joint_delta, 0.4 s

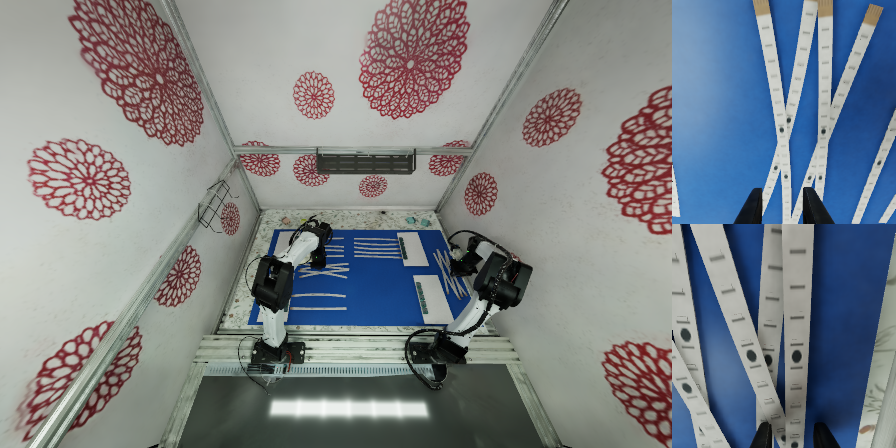R joints -31 118 82 -56 1 -27, 320 -500 18, 0 -1 -100, -7 -100 1, 23. L joints -23 112 88 -67 0 -117, 333 163 81, 0 0 -100, 100 7 0, 23. Camera -94 83 881, 65 0 -76, 0 -100 0

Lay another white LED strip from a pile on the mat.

R499501501498497498481 L529482447544517505501
